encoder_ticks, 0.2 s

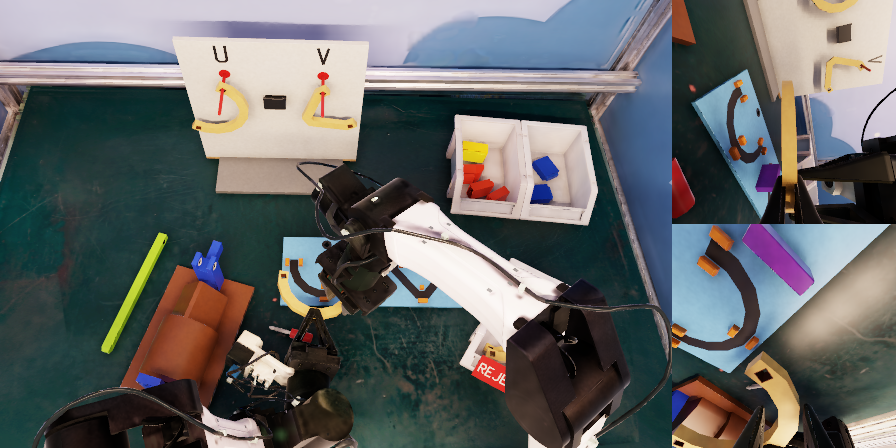R joints 36 114 92 -64 -13 86, 290 -43 87, -10 21 -97, -76 -65 -7, 25. L joints -71 115 38 58 -66 -97, 263 -2 82, 99 -7 -14, 12 -20 97, 8. Camera -2 -3 859, 48 -4 -88, -2 -100 3
2462,3342,3095,1321,1898,3024,25,1241,3351,2477,2711,1297,940,8

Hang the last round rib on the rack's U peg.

2468,3352,3097,1310,1897,3030,26,1241,3351,2478,2711,1297,940,0
